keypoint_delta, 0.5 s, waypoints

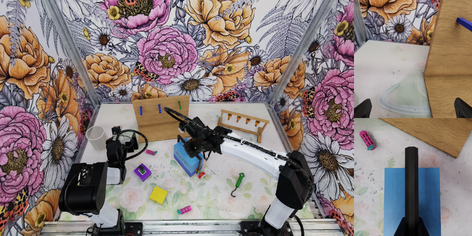R 60 726 443, -30 87 39, 80 0 60, 13. L -257 759 529, -7 24 97, 99 -7 9, 93. Camera 880, 0 76 65, 100 0 0

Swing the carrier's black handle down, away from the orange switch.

R501452500507502497484501485
